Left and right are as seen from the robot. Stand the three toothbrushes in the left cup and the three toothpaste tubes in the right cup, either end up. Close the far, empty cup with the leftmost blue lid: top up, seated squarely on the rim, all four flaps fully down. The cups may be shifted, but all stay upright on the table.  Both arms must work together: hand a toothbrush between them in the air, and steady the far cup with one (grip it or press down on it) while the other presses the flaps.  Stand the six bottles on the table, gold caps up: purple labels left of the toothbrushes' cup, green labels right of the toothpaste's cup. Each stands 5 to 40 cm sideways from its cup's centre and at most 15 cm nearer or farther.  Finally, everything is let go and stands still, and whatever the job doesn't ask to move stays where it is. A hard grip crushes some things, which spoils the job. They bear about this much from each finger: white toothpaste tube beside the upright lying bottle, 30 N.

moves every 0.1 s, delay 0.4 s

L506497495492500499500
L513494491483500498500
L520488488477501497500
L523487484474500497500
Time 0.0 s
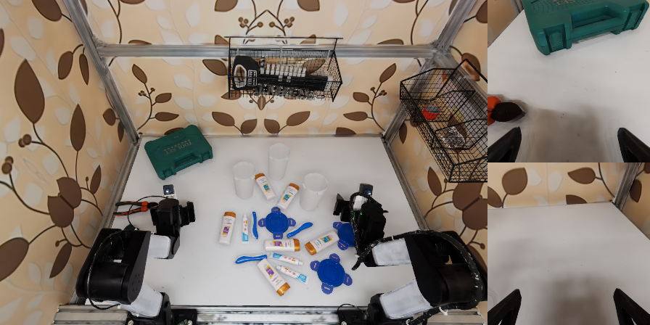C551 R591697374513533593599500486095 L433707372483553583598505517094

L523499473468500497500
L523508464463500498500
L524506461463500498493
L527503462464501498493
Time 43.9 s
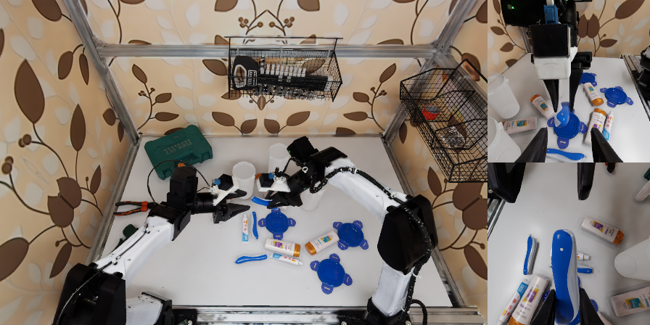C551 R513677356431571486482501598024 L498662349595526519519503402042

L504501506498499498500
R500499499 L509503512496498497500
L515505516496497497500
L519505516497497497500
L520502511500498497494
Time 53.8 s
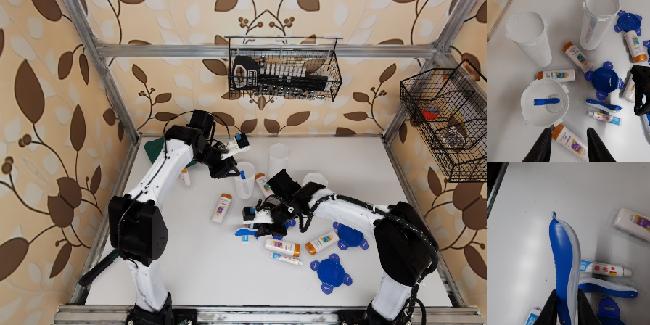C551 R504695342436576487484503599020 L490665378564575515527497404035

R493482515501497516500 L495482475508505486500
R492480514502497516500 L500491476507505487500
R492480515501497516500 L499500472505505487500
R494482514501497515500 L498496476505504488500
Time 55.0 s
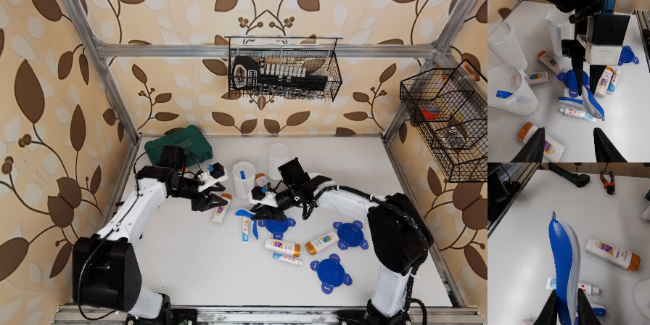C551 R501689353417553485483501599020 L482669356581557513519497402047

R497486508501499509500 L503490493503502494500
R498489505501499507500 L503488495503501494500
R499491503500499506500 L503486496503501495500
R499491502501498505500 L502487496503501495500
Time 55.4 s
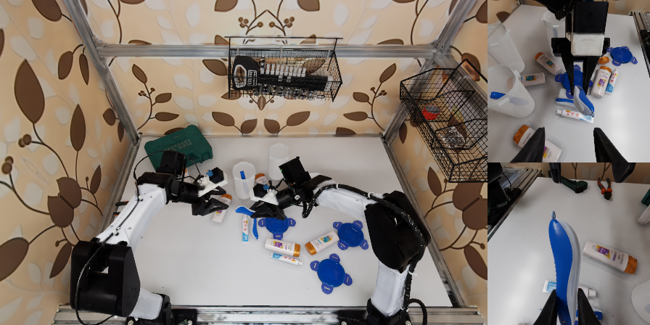C551 R501688354414549484483502599020 L482671354583555513518498402047

R500492502500498505500 L502487496502501495500
R500493502501499504500 L502487495502501495500
R500494502501499503500 L501489496501501496500
R499495502 L500493498
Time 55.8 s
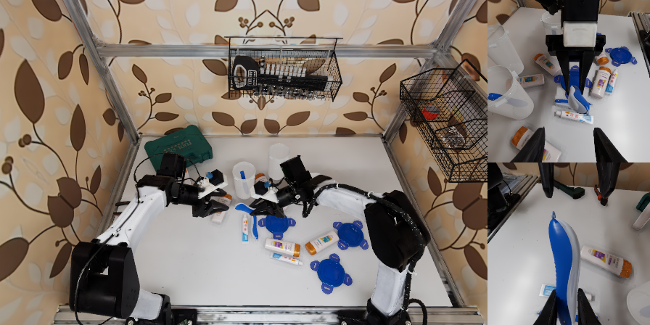C551 R500687356412546485483501599020 L483671354583553514517499401047

R499496501 L500497499
R500497501
R500498501
hold
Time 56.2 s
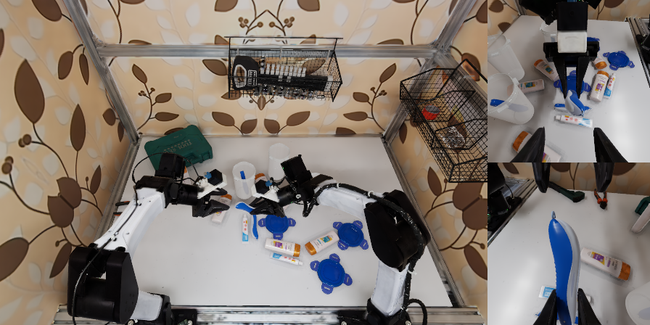C551 R500686356411543484483501598020 L483669353585550514516500401047

hold
hold
hold
hold
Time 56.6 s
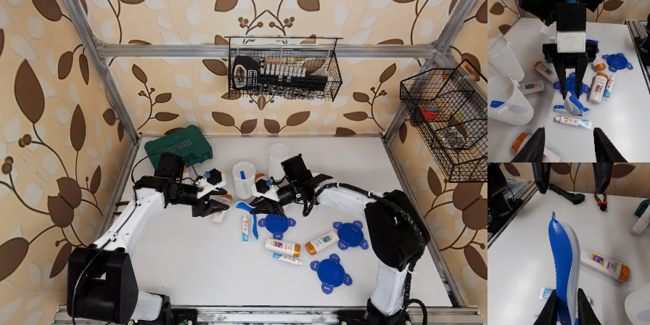C551 R500685356411543484482500598020 L483668352586549514516500401047

hold
L506503505502498500500
L512506508504496500500
L519511509504496500500
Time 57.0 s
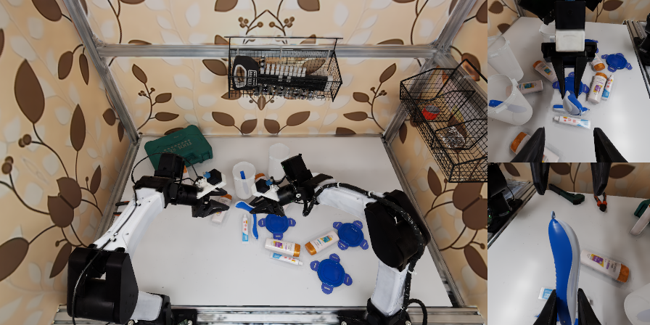C551 R500685356411542484482500598020 L483668352586549513516499401047

L523515507503497501500
L523514507503498501494
L521515507503498502494
L513515505501499502488
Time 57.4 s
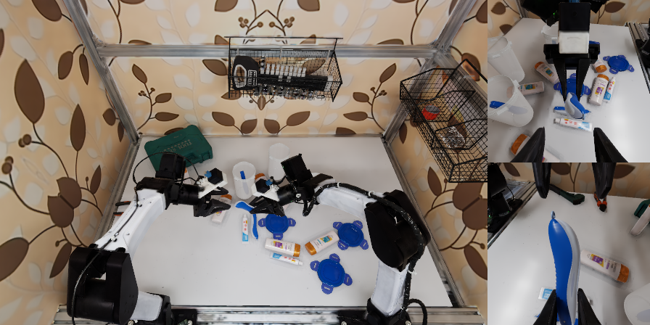C551 R500685356411542484482500598020 L485669353586548514517499401047

L506515503500499503488
L500513504500498503488
L499511503500498503488
L499511503500498502488
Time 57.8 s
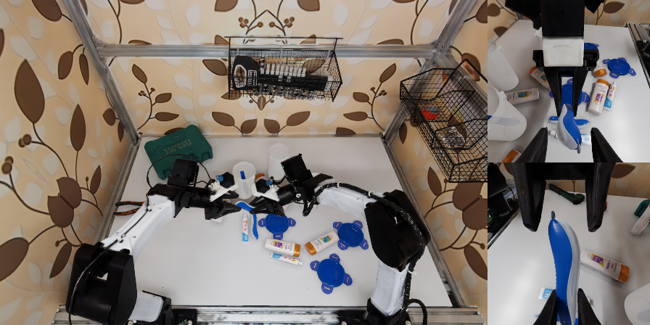C551 R500685356411543484482501598020 L493672352587548513516499401040

L499510503501499502488
L499510502501499502490
L499510502501499502494
R500500500500500501530 L499510502500499502494
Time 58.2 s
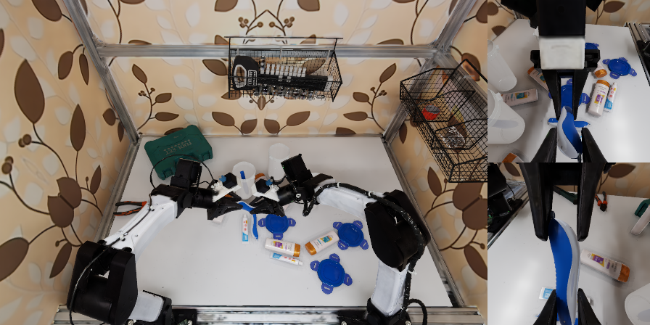C551 R500685356411543483482501598020 L494672352587548513516499401023

R499499500500500501530 L499508502500499503494
R499498500500500501519 L500506501500499502504
hold
L501498500
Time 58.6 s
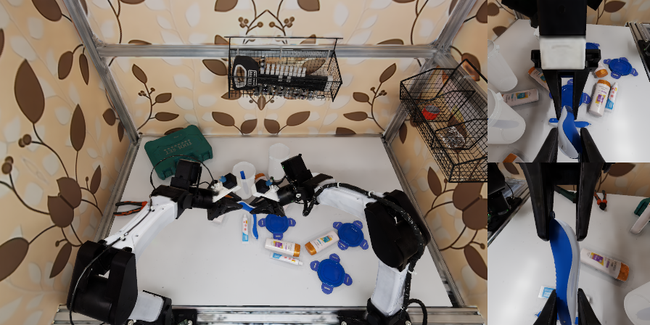C551 R500686356411544484482500598025 L494673353587548514516500401022

L501496500
R501500496498499500500 L500497498500501500500
R502502494498498500500 L500499495498501500500
R514499495498498499500 L490492496496498501500
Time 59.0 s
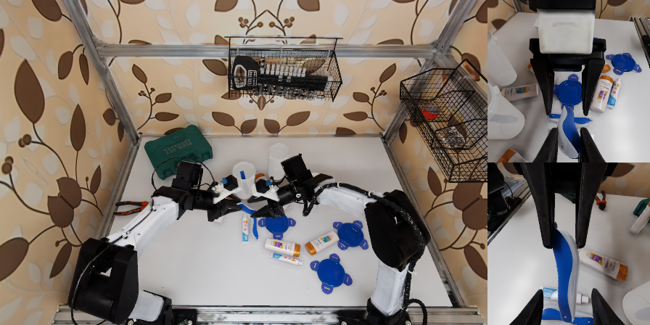C551 R500685356411543484482499598049 L493676353585550515517499402022

R526497497499498497500 L480484497494494503500
R531498498502498491500 L476470503496487503500
R530497499506497485500 L476456510499482504500
R521496496507496486500 L483460508500484503500
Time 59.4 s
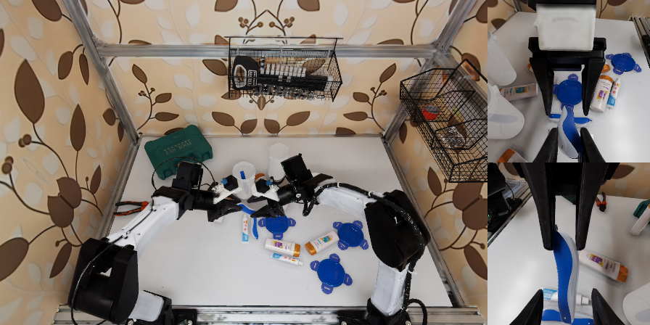C551 R500685356411543484482500598049 L493676353585551514517498402022

R522502490507495482500 L489467518497484506500
R528510485506495478500 L492477528493484509500
R527511486506495479500 L494483530493486509500
R529510486506496480500 L499487533493489510500
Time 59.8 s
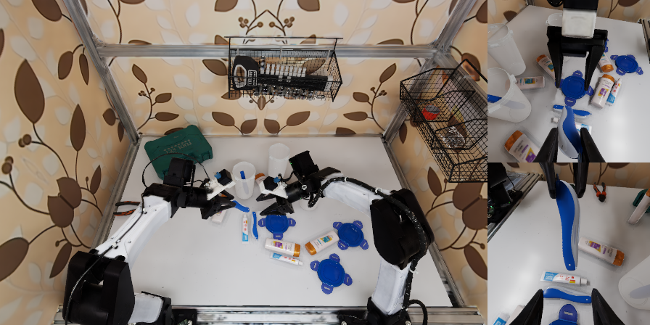C551 R508685358414548484482500598049 L488669354581554522528497404022

R529509487506496481500 L503491531493492510500
R530509487506496481500 L507487536494494511500
R526507489505496484500 L504490528495495509500
R529508488506496483500 L505491527494495511500
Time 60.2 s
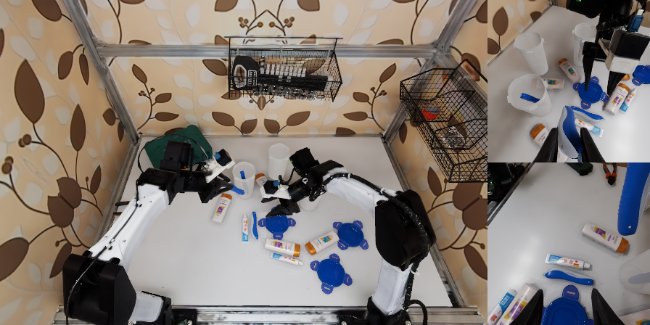C551 R513686356423562483477498597049 L486660363574559532541498409022

R532510487507496481500 L506493527492495512500
R534510486507496481500 L508492531492496513500
R541515482507495477509 L506500529491496515500
R547520478506494474508 L502508524488495518500
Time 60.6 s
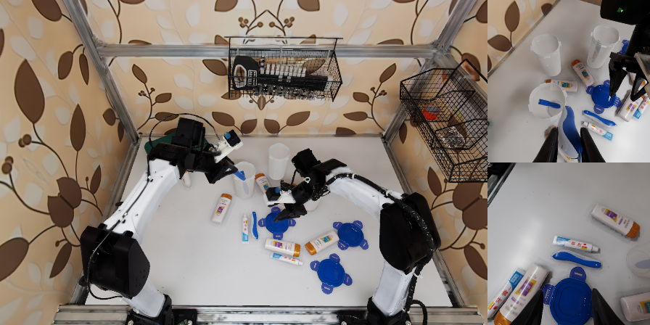C551 R518688354433572484473496596049 L489656375567566533545499411022

R551522476507494471505 L498511511489496514500
R553521475507494471500 L494512499491497510500
R552520475507494471507 L489513487491497507500
R550519475507494471506 L492504491495498504500
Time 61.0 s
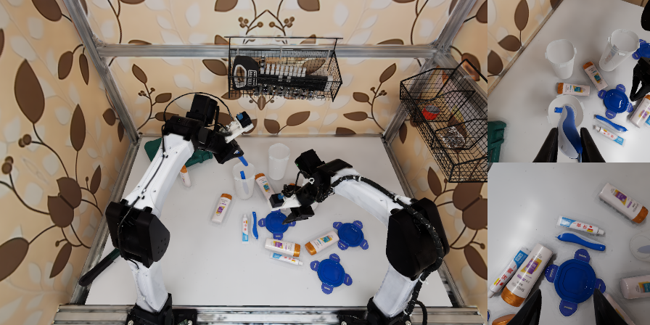C551 R526690352444582489470492595054 L494651388558574533547502412022

R547519475506494471500 L495501495497499502500
R543518476505494473500 L496499497
R537514480504495477500 L498498499
R533512483503495479500
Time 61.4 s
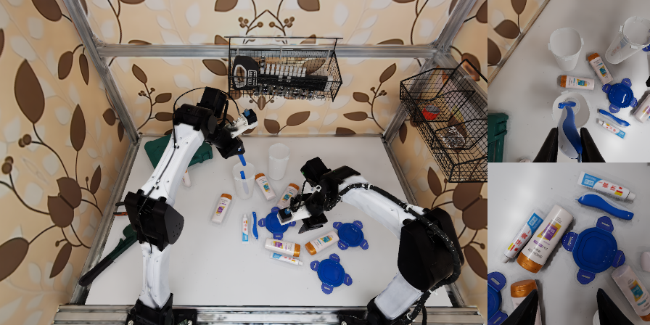C551 R538694347464593495465491593061 L494654390550581529549501413022

R529511485503495480500
R526510485502495481500 L500503501
R524509485501496483500 L500503502
R522507488501497486500 L500502501
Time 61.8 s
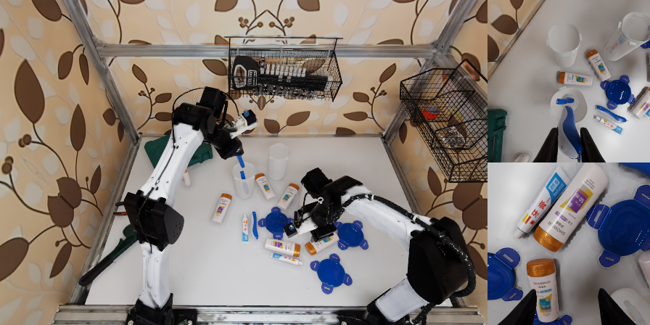C551 R546698342483599501460493591063 L493653388549582528549500413022

R522507488501497485500 L500502501
R521507488502496483500
R520508488503496481500
R519507489502497482500
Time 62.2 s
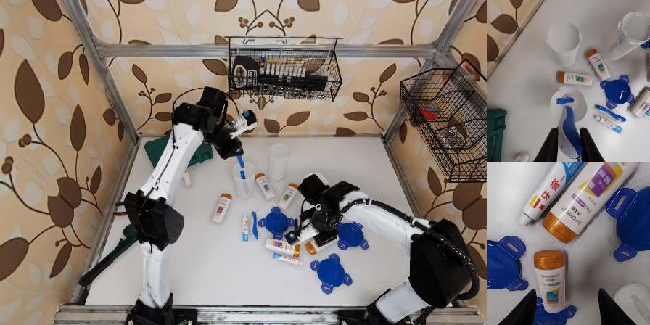C551 R550701340495600504456494590063 L493654388549583527549499413022

R519506491501498485500
R518505492500499488500
R517505492499500490500
R515505491498500491500
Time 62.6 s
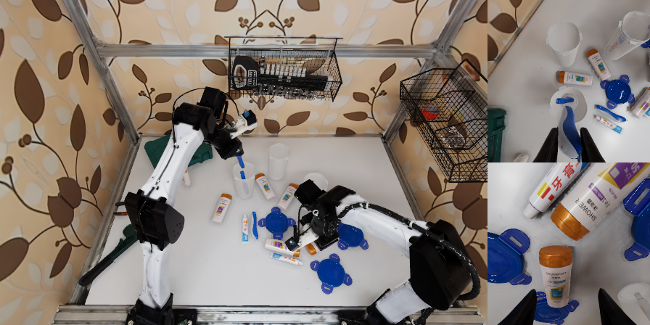C551 R552702339505600507452496588063 L493654388549583527550499413022

R514504491497500492500
R513504490497499492500
R512504490497499493500
R509503492497499495500
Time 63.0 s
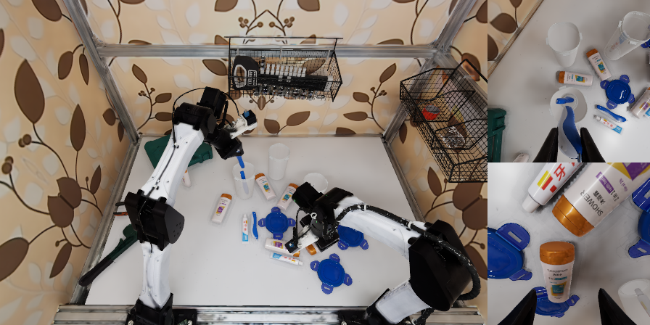C551 R553702339509599510451496587063 L493654388549583527550499413022

R506502496498500497500
R502500499
R501501500
hold
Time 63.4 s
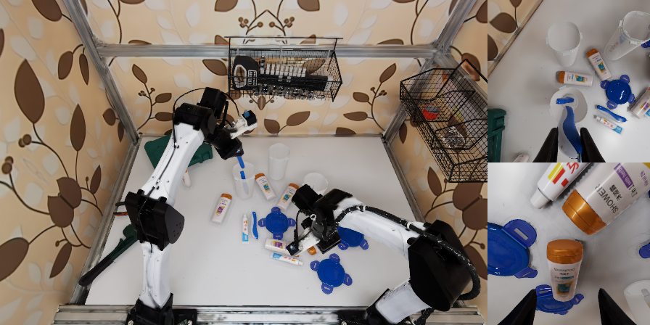C551 R555703337514599509451499587063 L493654389549583527550499413022

hold
hold
hold
hold
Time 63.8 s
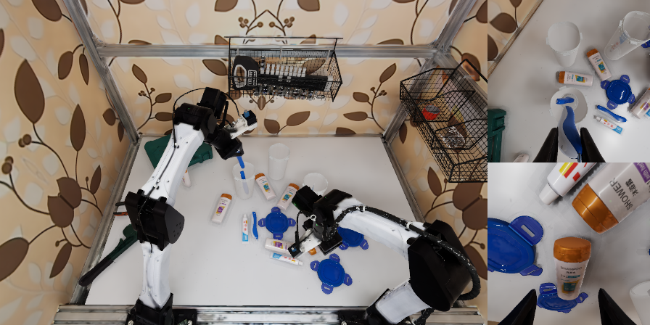C551 R556703337516598508451501587063 L493654389549583527550499413022

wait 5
R499506505505502497500 L501509503500499503500
R500513510508504494500 L501520507500498506500
R499519509508504494500 L502534509498498509500
R498521507506502496500 L505543509497498511500
R497514505505501499500 L505536508498499509500
R497513504504501500500 L505543509496499510500
R497514503503500501500 L505547509495499510500
R497512502 L504540508495499509500
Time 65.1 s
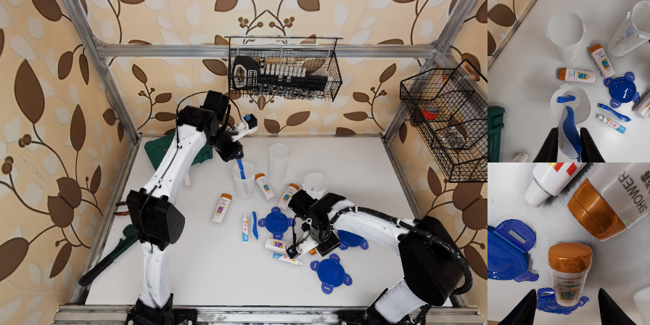C551 R557708337521597510452501588063 L493659389545585527550500414022

R498511501501500500500 L504540506495499509500
R498508501 L504537504495499508500
R499509500501500500494 L504534504496499508500
R500509499500500499494 L504536504495499507500
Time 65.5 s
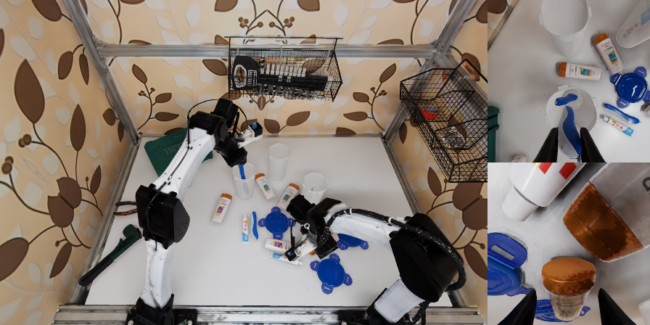C551 R557713338523597512453500588063 L495669391539589524550501414022

R499506500500500499488 L503537503495499507500
R500506498499500499488 L502536504495499507500
R503506494497500498488 L501526503496500506514
R506504490495500497488 L501518502497500505508
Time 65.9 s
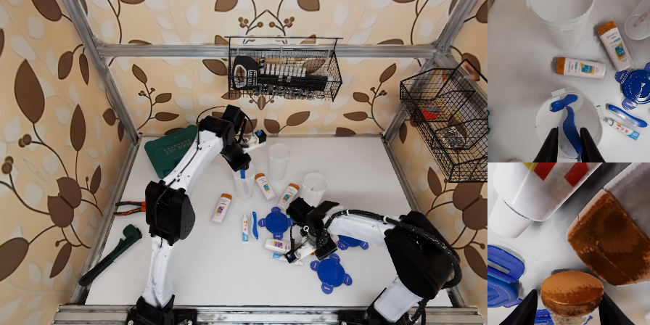C551 R557715337523597512453500588059 L497677391533592520550501413022

R504489491496500498488 L499511499497500504500
R503475493496500498488 L497507496497500504500
R502471494497500499488 L496507494496500504500
R498461509504504505494 L495497491495500505500
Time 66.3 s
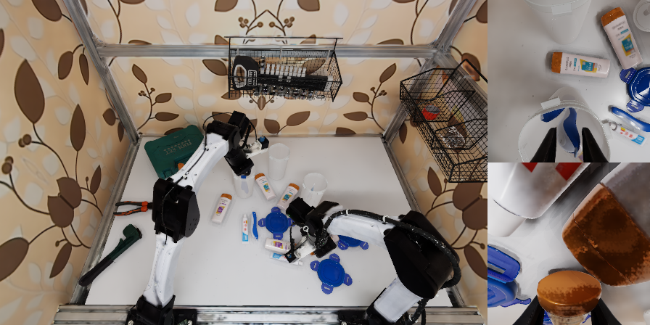C551 R557715338524596513453500588043 L498685392530594516550499414029

R497456519511507510494 L493486488494500505500
R501457522515511513494 L493475495496498505500
R505461522517514515504 L493473498498496505500
R507467521518515516500 L490481500499489507500
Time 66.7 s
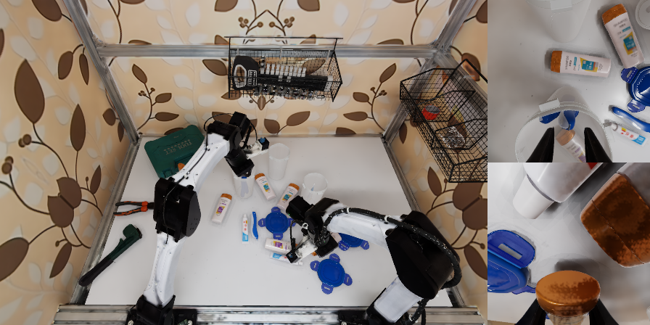C551 R558712337526596510453504588041 L498685391529595515550499414030

R506471524519515517500 L485492497499484509500
R506475525519514518500 L474500485497479510500
R505475529520513519500 L466500479498476510500
R503476529520511519500 L459491475499477508510
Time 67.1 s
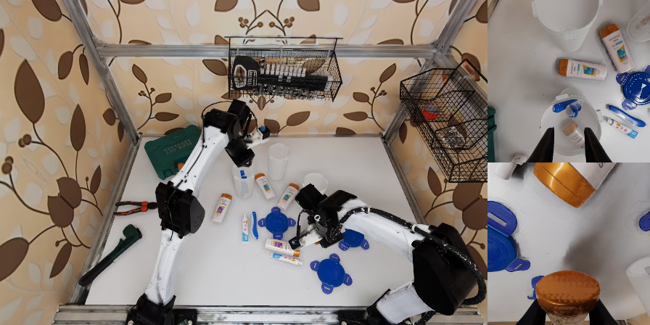C551 R560701342517597519463488592041 L498672394530593521552503415030

R501477529519510519500 L460476482504479504510
R499477528518508518500 L461479484503481502505
R499477530518508519500 L458496482496481502510
R500475531519508520500 L456508481491481502510
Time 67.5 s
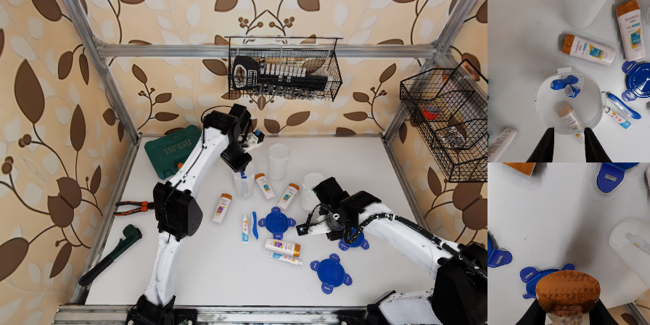C551 R565695348508594532480470593041 L491675387516597517566503425031

R499476529518507518500 L464511484491484501506
R500474531520508520500 L472518484487484500509
R501472534521508522500 L479522484484485498509
R505471537522510524500 L488531484480485497510
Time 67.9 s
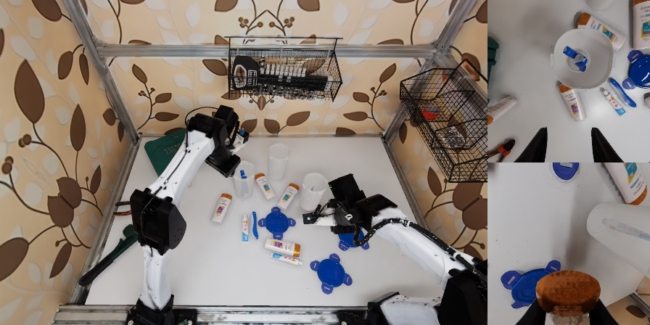C551 R568693353499591542494458590041 L480671380512597519578503438046

R506468539523510526500 L493542484476486497506
R499470532520506520500 L498538486479490499500
R499469531520505520500 L504543487478492500500
R501468531521505521500 L507542489479492500500
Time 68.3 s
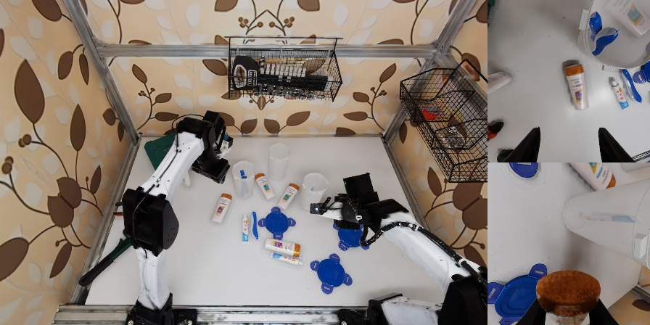C551 R572691359491585552511449585041 L471676377510599511587497451058

R501470528519504519500 L506534491482494500500
R506471529519506520500 L507534492484495500500
R506469531519506522500 L507531492486496500500
R510471532519508525500 L507531492490497500500
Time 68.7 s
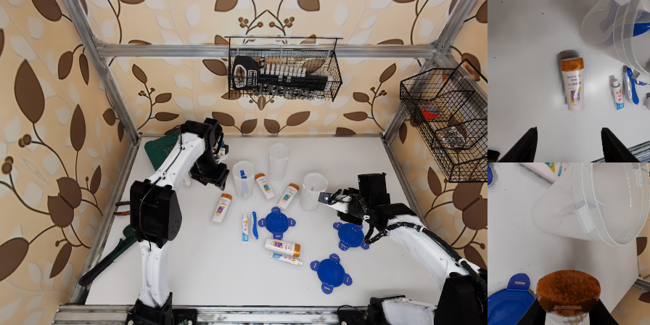C551 R575690365483577562529444578041 L471687376512599496592487462062

R514473532518509526500 L506533492492498501500
R514472531519508527500 L503525492494499501500
R514470530519508527500 L502517493495499501500
R516469529519508527500 L502511494495500501500
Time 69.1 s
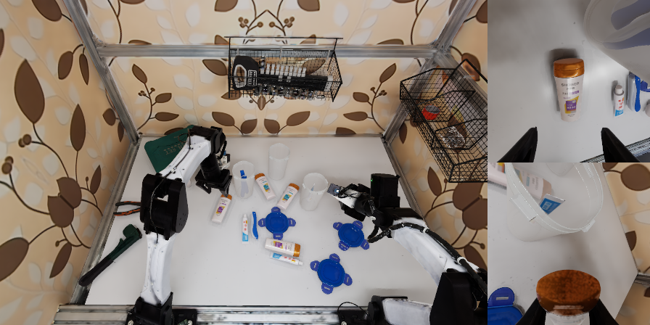C551 R580688371478568570546444569041 L473697376514598484593482469062

R517468527518508526500 L501510493494500502500
R519468525518509525500 L500509491494500502500
R520468522517509525500 L500509491494500502500
R521469520517509525500 L499507492495500502500
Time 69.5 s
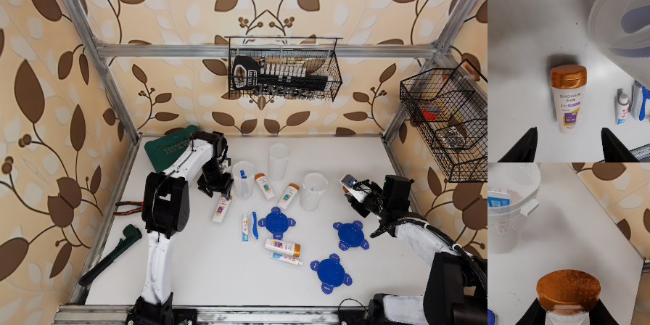C551 R587689377474557578568454557041 L474702376515597483594481470062

R523470518516510524500 L499504493496500501500
R524471516515510524500 L498501495497500501500
R524472514514510524500 L499500497
R525475512513509521500 L499500498
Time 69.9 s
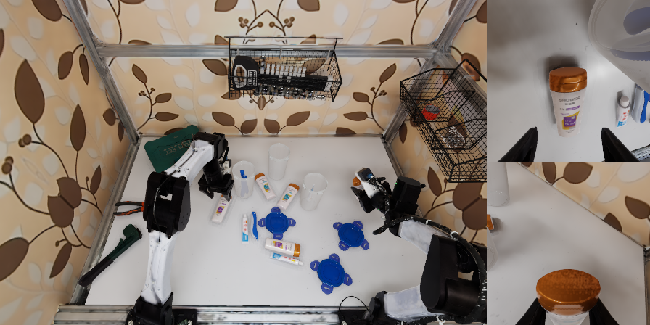C551 R595688382473545585585469543041 L475703375514597481594481471062

R525479509512507519500
R530484508511504511500
R534489507511501504500
R535490507511499498500
